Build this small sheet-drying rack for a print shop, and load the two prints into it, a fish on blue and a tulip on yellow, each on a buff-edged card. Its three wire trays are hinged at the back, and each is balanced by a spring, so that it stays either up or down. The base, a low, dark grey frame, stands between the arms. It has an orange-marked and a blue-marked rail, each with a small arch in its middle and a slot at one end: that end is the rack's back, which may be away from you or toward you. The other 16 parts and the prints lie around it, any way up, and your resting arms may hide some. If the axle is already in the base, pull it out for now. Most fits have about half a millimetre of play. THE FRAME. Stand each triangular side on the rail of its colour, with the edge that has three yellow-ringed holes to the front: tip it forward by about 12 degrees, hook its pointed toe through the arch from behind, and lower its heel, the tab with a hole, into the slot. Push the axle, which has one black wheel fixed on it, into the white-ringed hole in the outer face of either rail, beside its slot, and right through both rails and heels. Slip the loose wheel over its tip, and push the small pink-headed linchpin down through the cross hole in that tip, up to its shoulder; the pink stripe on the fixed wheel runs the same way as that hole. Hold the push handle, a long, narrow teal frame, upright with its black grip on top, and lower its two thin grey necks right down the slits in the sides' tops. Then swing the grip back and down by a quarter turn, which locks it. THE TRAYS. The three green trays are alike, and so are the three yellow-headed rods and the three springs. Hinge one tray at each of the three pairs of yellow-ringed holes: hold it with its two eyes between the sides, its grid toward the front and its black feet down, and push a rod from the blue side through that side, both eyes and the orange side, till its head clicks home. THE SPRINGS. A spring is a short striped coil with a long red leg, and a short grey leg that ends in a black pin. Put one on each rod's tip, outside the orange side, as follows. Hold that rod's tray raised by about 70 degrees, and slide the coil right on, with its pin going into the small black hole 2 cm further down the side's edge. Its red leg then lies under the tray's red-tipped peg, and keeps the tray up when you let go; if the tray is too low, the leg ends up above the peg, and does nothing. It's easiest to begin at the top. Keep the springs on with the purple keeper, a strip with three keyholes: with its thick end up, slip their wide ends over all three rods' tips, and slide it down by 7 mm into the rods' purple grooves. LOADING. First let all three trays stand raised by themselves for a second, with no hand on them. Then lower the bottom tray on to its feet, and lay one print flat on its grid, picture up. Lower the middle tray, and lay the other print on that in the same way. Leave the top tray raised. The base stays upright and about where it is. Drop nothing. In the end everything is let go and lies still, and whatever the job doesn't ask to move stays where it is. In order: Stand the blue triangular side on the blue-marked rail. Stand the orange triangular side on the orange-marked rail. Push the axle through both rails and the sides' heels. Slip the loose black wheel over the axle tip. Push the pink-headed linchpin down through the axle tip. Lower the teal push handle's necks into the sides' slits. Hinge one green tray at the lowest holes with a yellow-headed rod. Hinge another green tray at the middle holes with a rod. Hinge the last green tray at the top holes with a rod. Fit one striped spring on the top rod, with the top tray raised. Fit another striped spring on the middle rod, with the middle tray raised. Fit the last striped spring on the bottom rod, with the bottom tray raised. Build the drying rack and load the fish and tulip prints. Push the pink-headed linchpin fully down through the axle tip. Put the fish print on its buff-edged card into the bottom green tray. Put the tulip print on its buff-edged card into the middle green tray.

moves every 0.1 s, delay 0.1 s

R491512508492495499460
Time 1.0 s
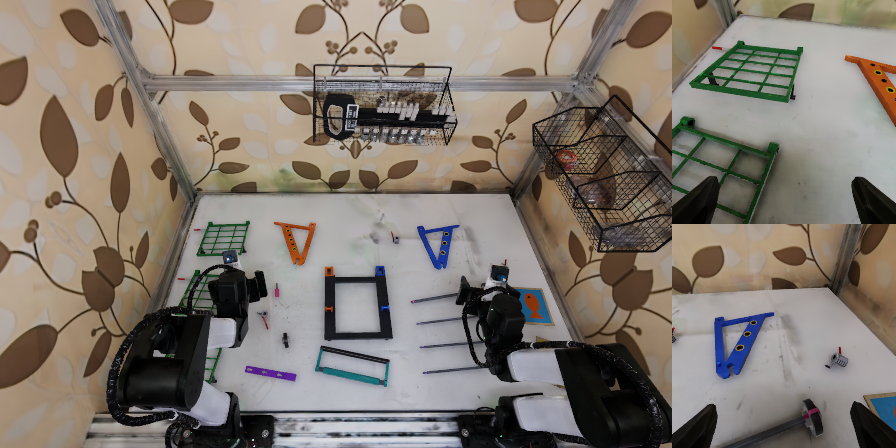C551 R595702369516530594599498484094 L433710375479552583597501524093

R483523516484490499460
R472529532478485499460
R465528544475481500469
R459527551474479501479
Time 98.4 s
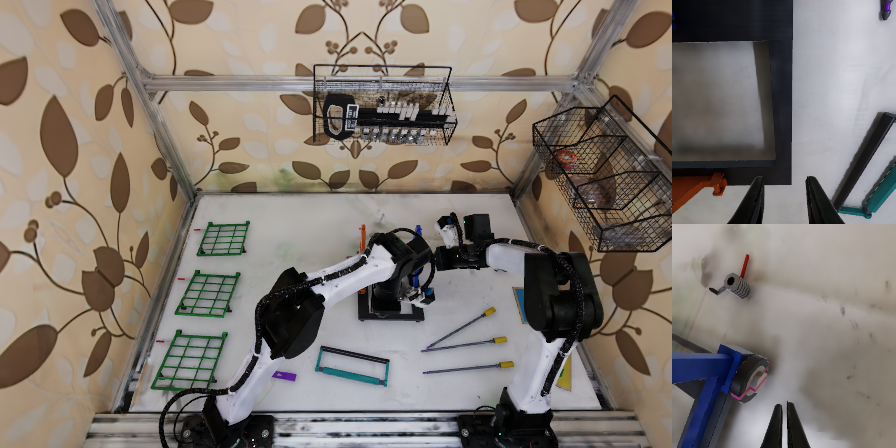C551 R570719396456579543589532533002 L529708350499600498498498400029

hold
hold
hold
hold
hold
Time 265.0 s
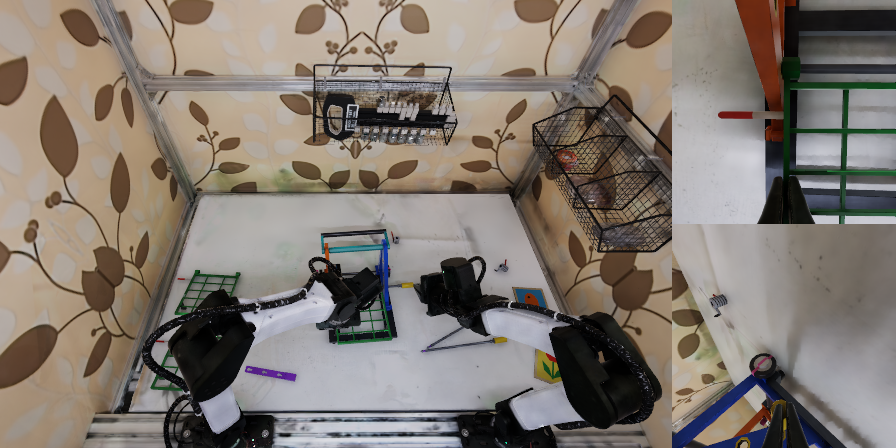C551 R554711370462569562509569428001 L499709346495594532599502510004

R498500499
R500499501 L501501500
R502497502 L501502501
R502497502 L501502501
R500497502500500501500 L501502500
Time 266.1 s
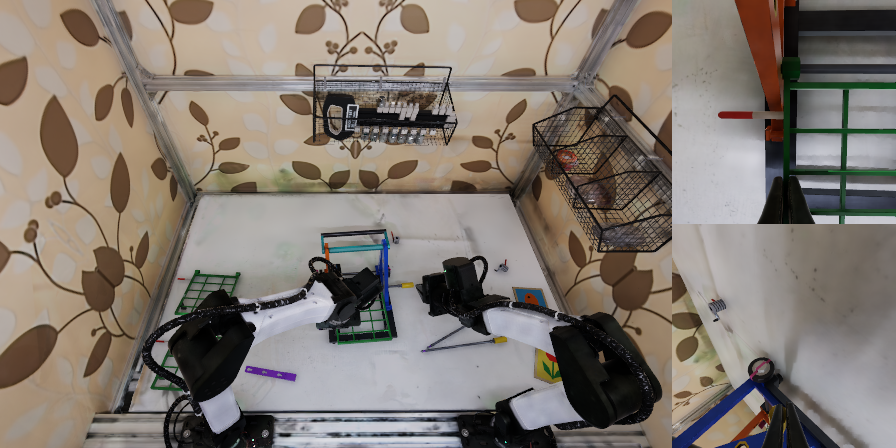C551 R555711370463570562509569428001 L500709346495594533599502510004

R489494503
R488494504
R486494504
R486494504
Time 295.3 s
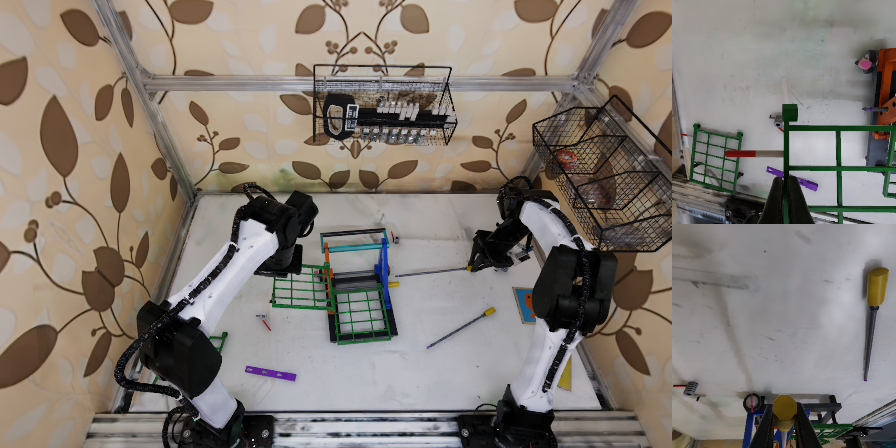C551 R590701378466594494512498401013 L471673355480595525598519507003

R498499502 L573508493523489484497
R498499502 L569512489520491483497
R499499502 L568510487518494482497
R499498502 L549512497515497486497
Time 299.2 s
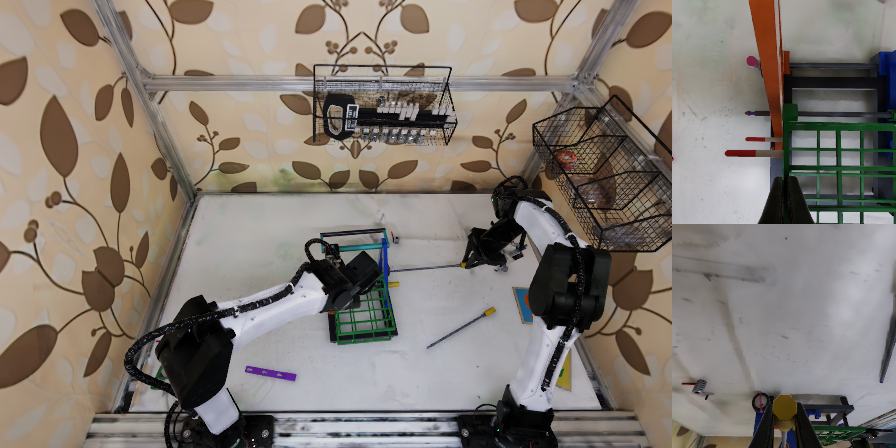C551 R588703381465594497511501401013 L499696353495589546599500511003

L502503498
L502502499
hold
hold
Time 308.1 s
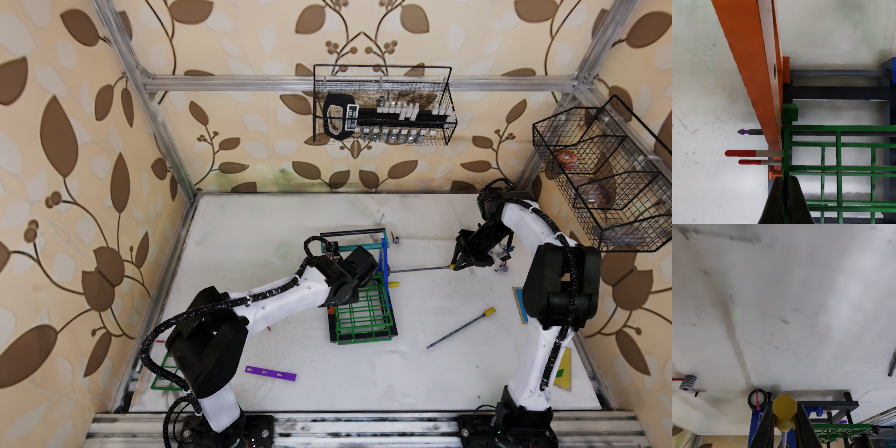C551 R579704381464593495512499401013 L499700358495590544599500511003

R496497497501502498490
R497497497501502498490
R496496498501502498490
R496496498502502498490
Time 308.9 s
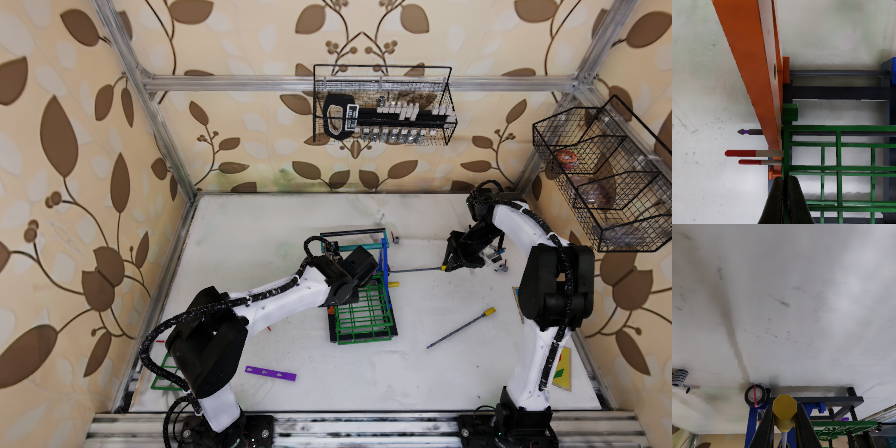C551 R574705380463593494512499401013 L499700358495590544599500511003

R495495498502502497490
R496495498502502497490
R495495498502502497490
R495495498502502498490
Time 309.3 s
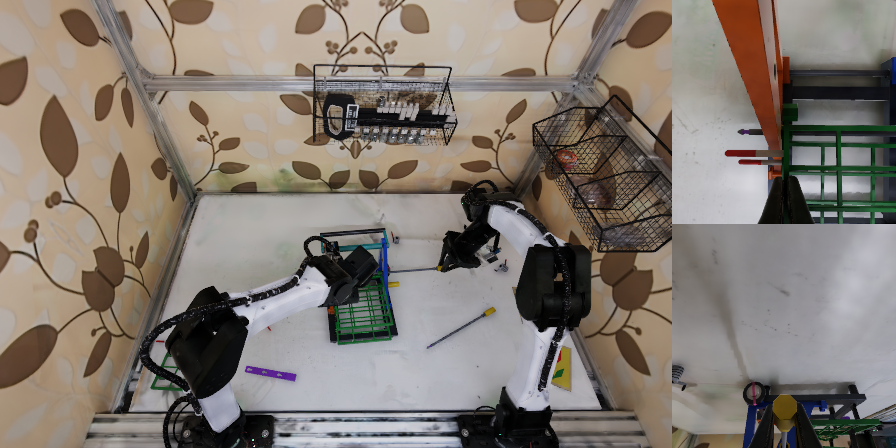C551 R571704380463593494512498401013 L499700358495590544599500511003

R497495498502502498490
R497495498503502498490
R496495498503502498490
R495495498503502498490
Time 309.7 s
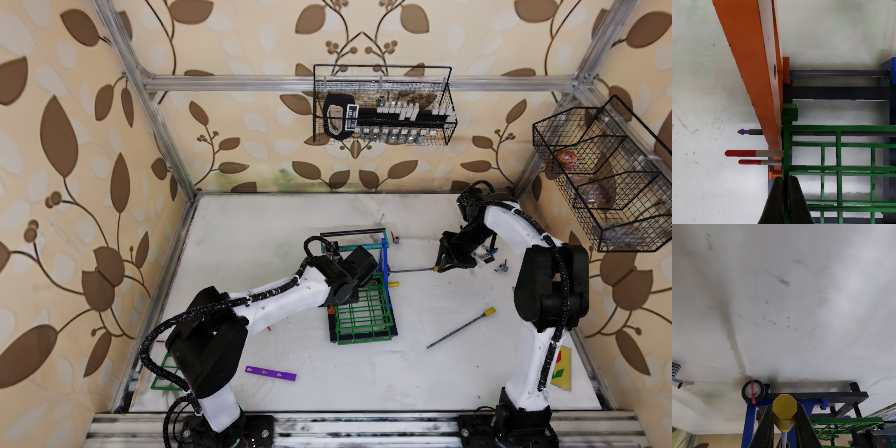C551 R569704379463593494512498401013 L499700358495590544599500511003

R494496498502502498490
R495496498502502498490
R496496498502502498490
R495496498502502498490
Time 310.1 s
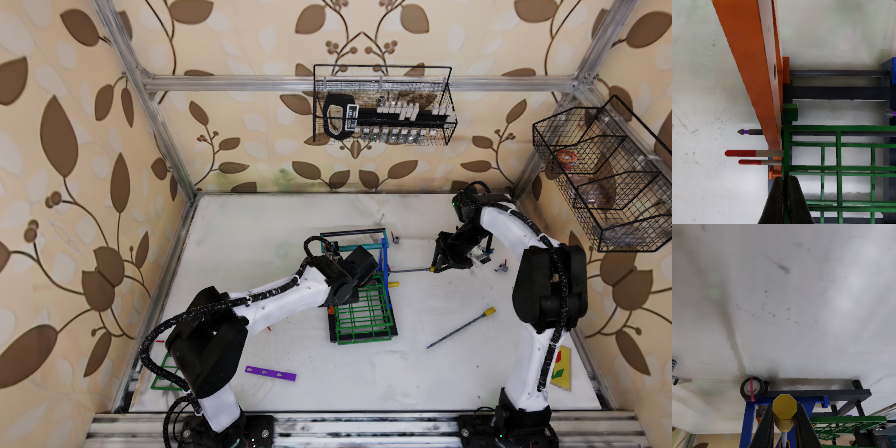C551 R566704379463593494512498401013 L499700358495590544599500511003

R495496498502502498490
R495496497502502498490
R495496497502502498490
R495496497502502498490
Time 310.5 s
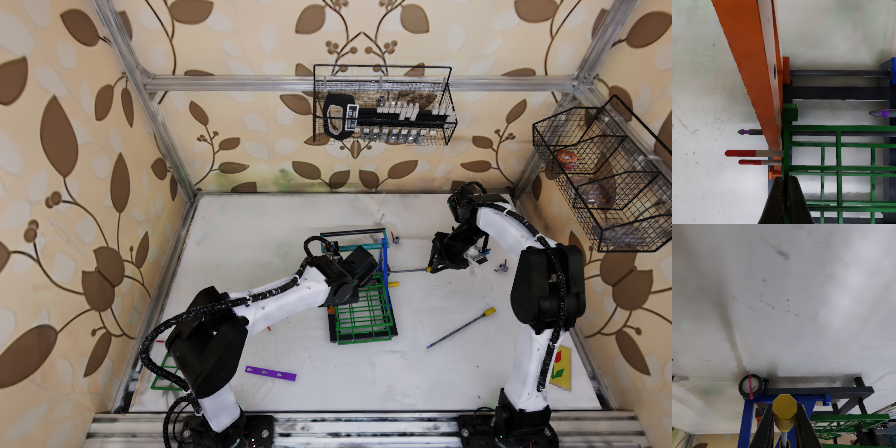C551 R564704378463593494511498401013 L499700358495590544599500511003

R495496498503501498490
R495496498502501498490
R495497498502501498490
R496497498502502498490
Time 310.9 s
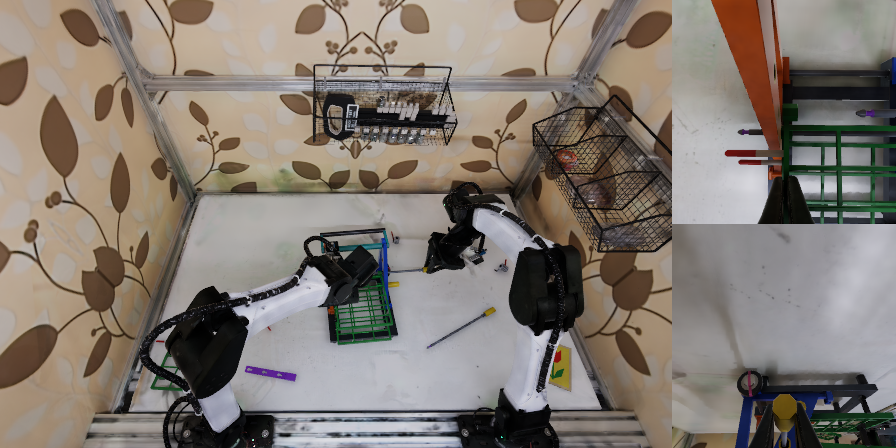C551 R561704378463593494512498401013 L499700358495590544599500511003

R495497498502502498490
R494497498502501498490
R495497498502501498490
R494497498502501498490
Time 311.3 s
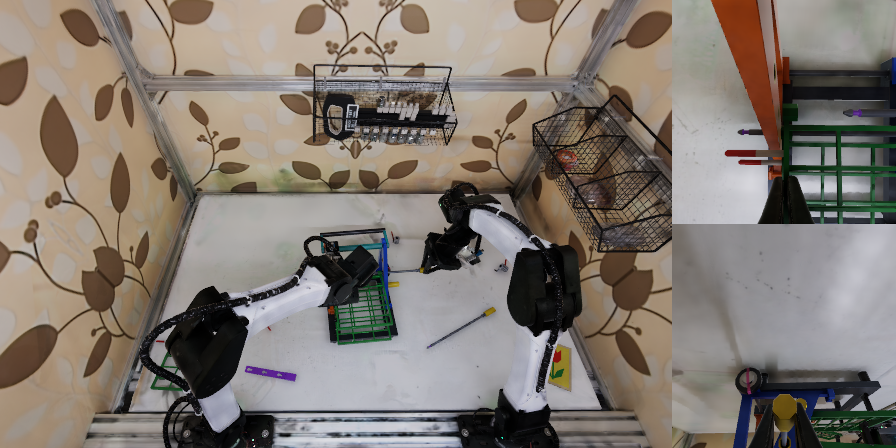C551 R559704378463593494512498401013 L499700358495590544599500511003

R495497498502502498490
R495497498502502498490
R494497498502501498490
R494497498502501497490
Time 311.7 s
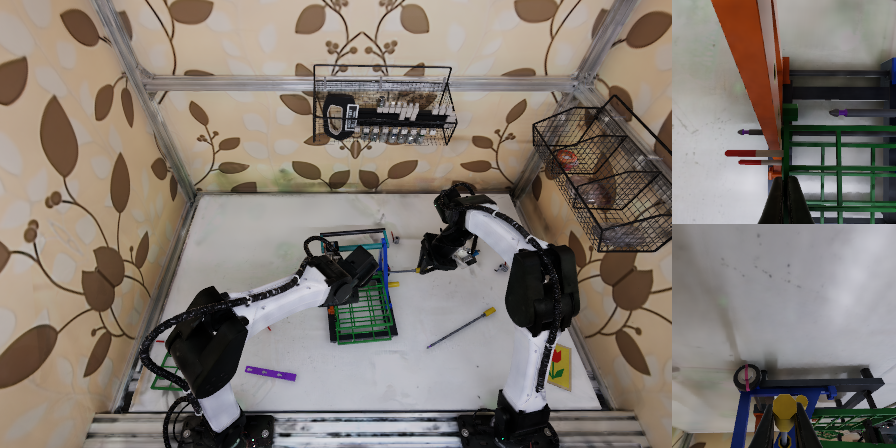C551 R556704378463593494511498401013 L499700358495590544599500511003

R495497498502501498490
R495497498502501498490
R495497498502501498490
R495498498502500498490
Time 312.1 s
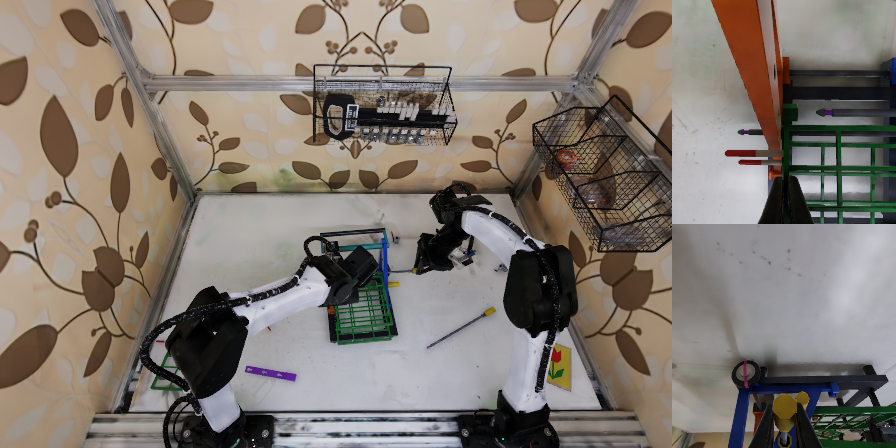C551 R554704377463593494511498401013 L499700358495590544599500511003

R496498498502500498490
R498498498502500498490
R500498499502501498490
R501498498502501497490
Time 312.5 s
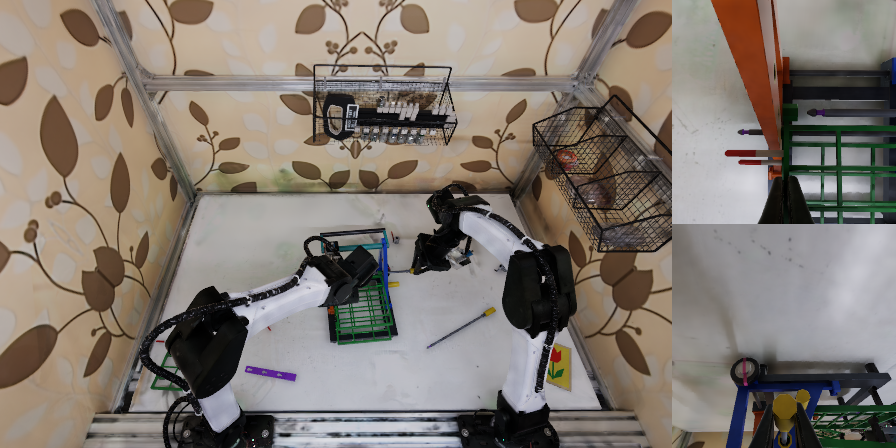C551 R553704377463593494511498401013 L499700358495590544599500511003

R502498498502500497490
R502498498502500497490
R503498498
R504499499
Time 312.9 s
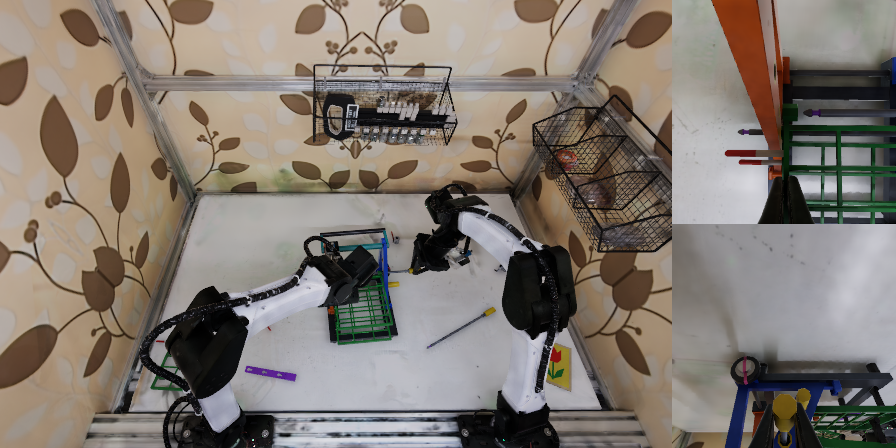C551 R552704377464593496511500401013 L499700358495590544599500511003

R503499499
R503499499
R503500499
R502500499
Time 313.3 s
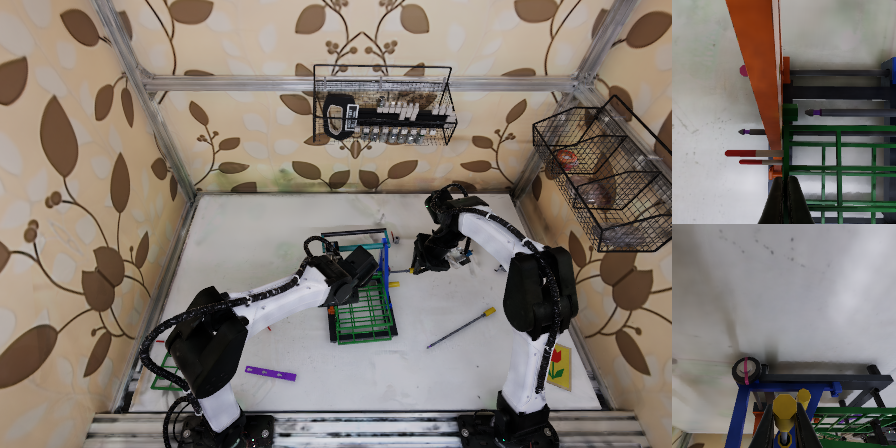C551 R553703377465594497511500401013 L499700358495590544599500511003

R502500499
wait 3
R499500499
R497500499
R496500499
R495500499
R494499499
R492500499
R491500499
R490500499
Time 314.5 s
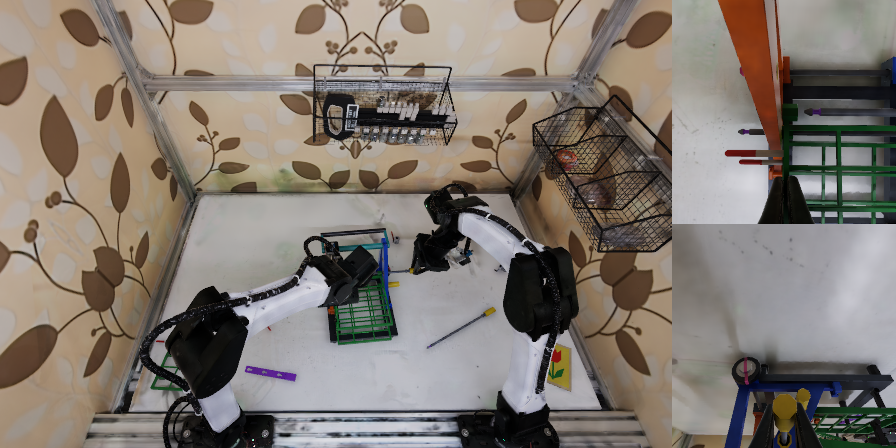C551 R552703377466594497510500401013 L499700358495590544599500511003

R489500499
R489500499
R488500500
R487500500
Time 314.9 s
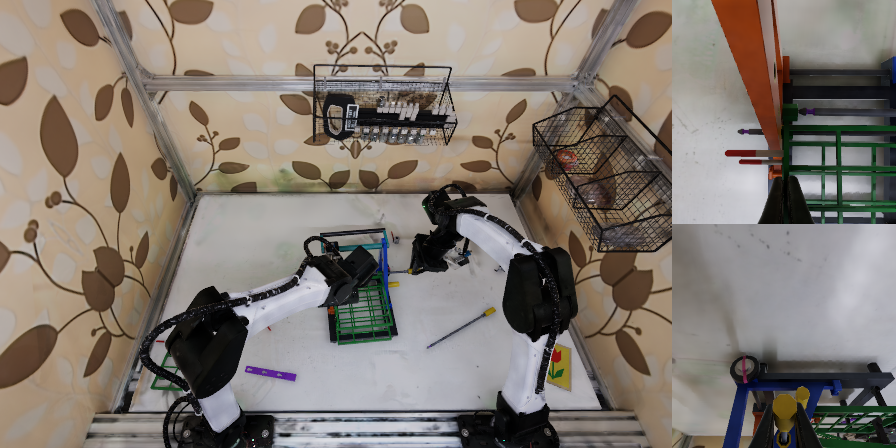C551 R551703377467594497510500400013 L499700358495590544599500511003

R487500500
R486500500
R486500500
R500500500500500500490
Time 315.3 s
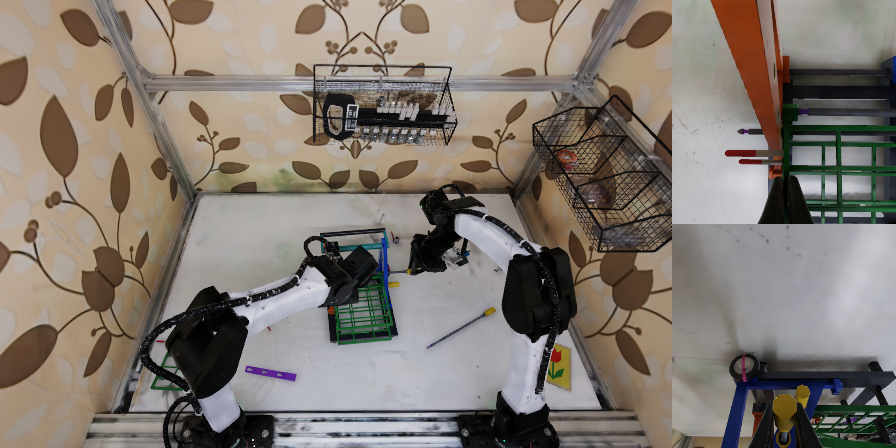C551 R550703376467594497510501401013 L499700358495590544599500511003

R500500500
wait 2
R500501501500500502490
R500501502500499503490
R500501501500499503490
hold
R497501500
R494501499
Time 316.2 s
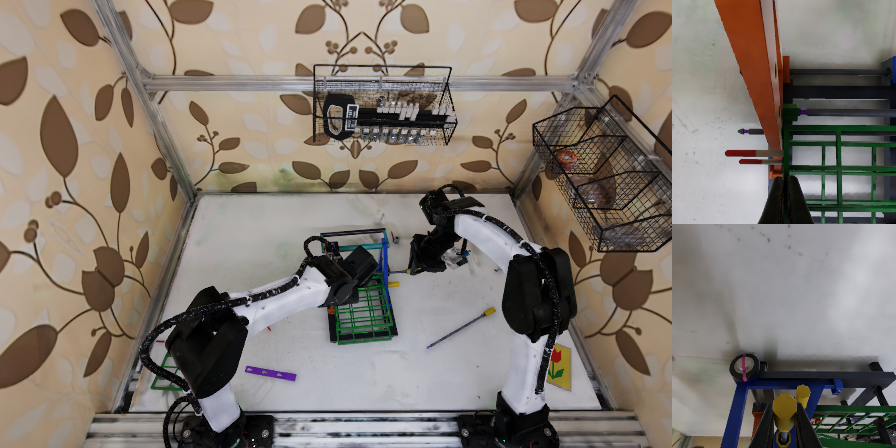C551 R550703376467594497510501401013 L499700358495590544599500511003

R493501499
R492501499
R492501500
R490501500
R489501500
R488501500
R486501500
R485501499
R484501500
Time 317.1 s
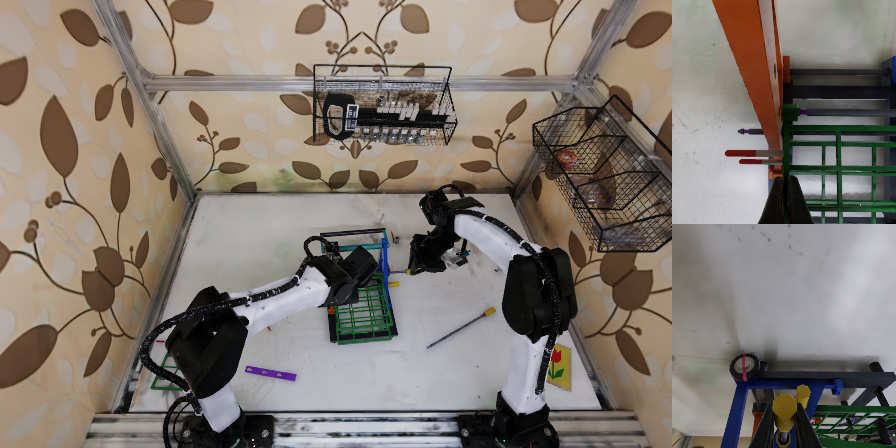C551 R550703376468595498510501401013 L499700358495590544599500511003

R483501500
R500500500500500500490
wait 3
R499499500500500502490
R499498501500499504490
R499498501499499504490
R498498501499499503490
R496498500
R493498500500499503490
R492498500499499503490
R491498500
R491498500
R490498500
R488498500
R487498500
R485498500
R484498500
R483498500
R481498500500500503490
R480498499499499503490
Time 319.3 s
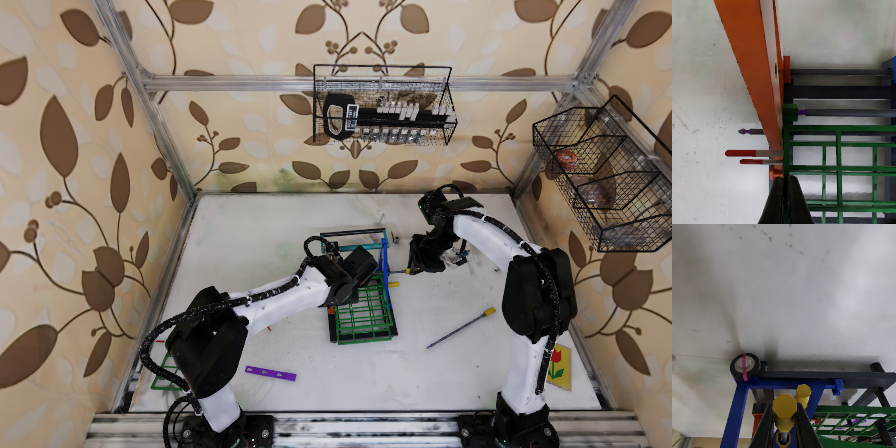C551 R550703376468595499510502401013 L498700358495590544599500511003

R500500500500500500490
hold
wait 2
R498500499500500501518
R498500499500500501518
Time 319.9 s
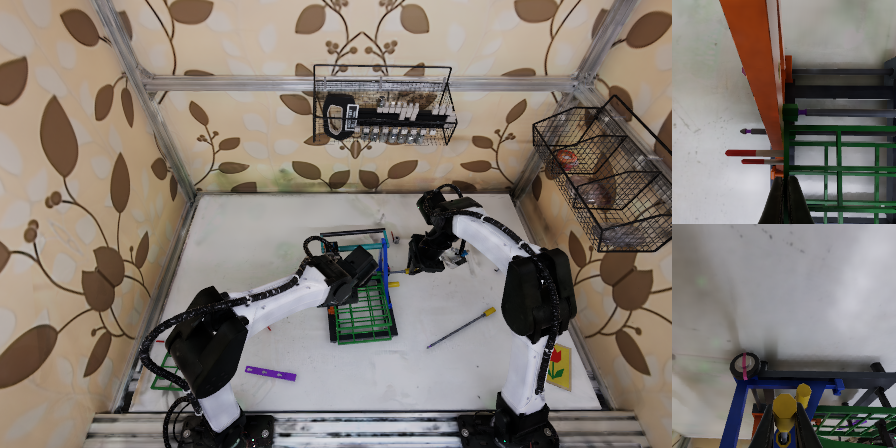C551 R550703376469595498510502401022 L498700358495590544599500511003

R498500500500500501515
R498497502
R498497503
R498497503
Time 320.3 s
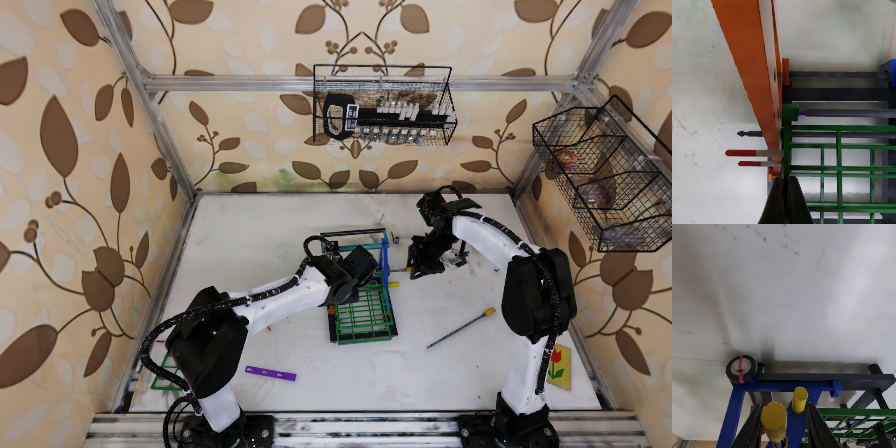C551 R550704376469595498510501401030 L499700359496590544599499511003

R498497502
R498497501501499501500
R504496501500498502500 L500501499
R509496501499498502500 L501501498
R516495501499498503500 L501501498
R523495503499498503500 L501501498
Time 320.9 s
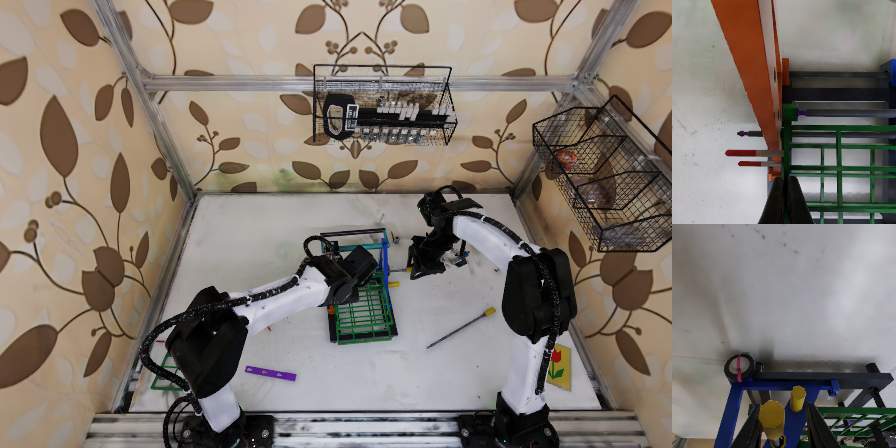C551 R551703375468595496512500401030 L499700359496590544599499511003

R522495504499499502500 L501501498
R518495504499500502500
R509496503
R504498502
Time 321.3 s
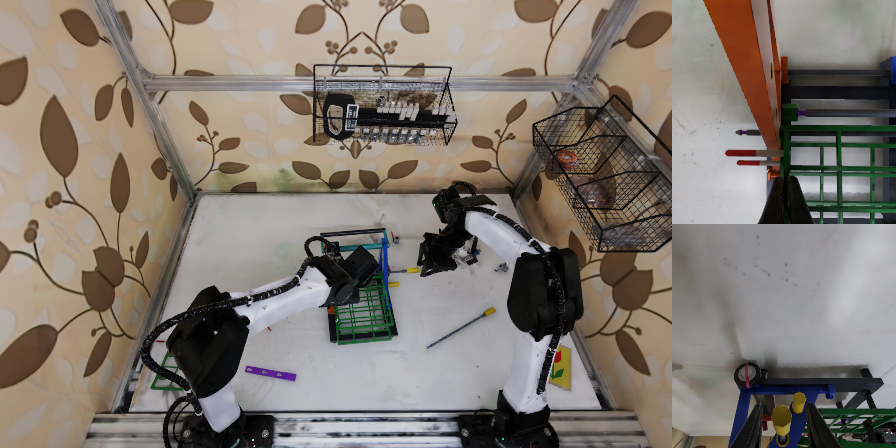C551 R557702377466594497510500401030 L499701358495590544599500511003

hold
hold
R501501501500500500478
R501501501500500500478
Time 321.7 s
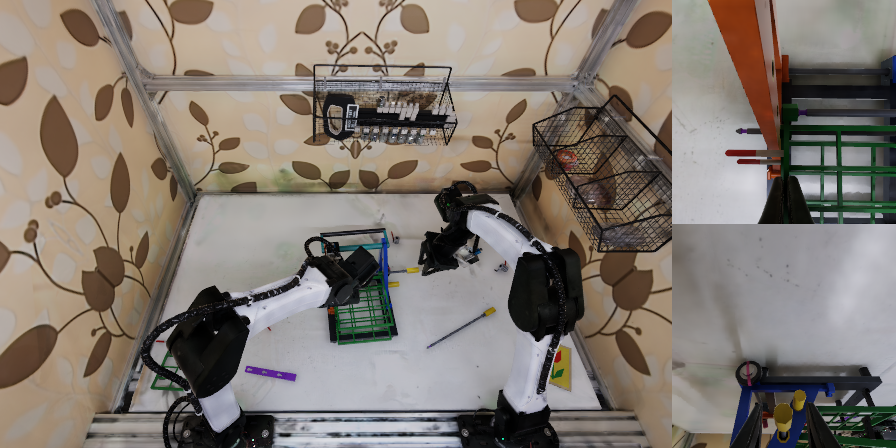C551 R557702377466594496511500401012 L499701358495590544599500511003

R501502501500500500490
R501501501
R501501501
hold
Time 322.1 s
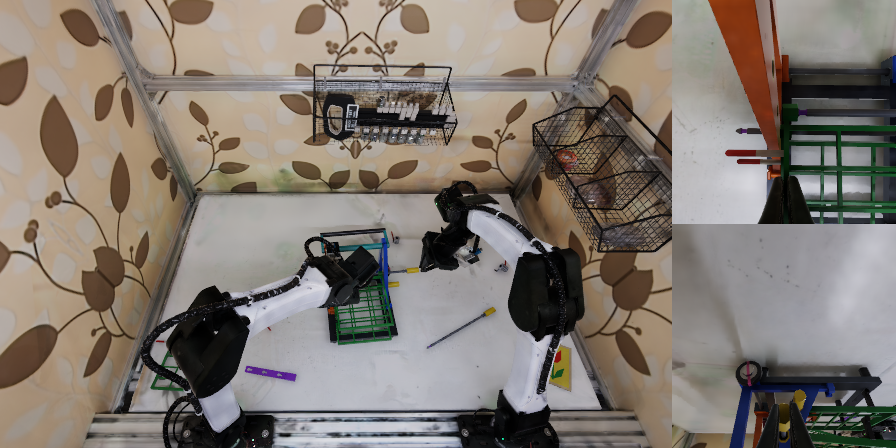C551 R558702377466594497511500401006 L499701358495590544599500511003

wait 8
R497502500 L499499502
R494502500 L498499503
R493503500 L499499503
R492503500 L499499503
R491503500 L499499502
R490504499 L499499502
R489503499
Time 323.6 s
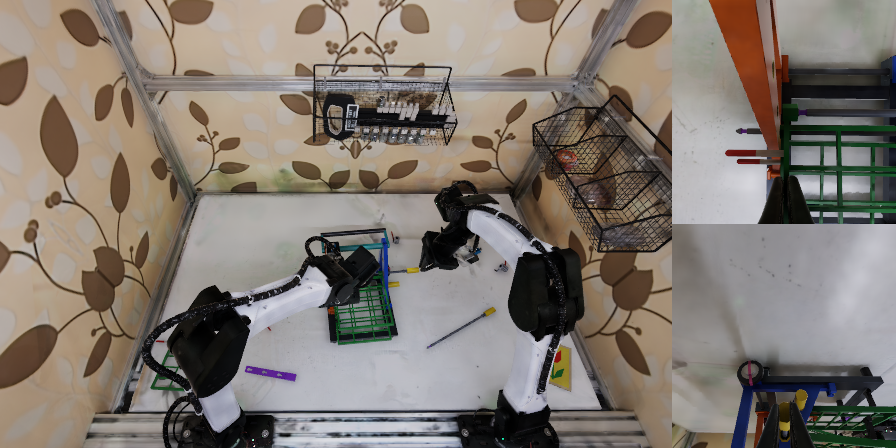C551 R557702378465594497511501401006 L499701358495590544599500511003

R489503499
R489503499
R489503499
R488503499
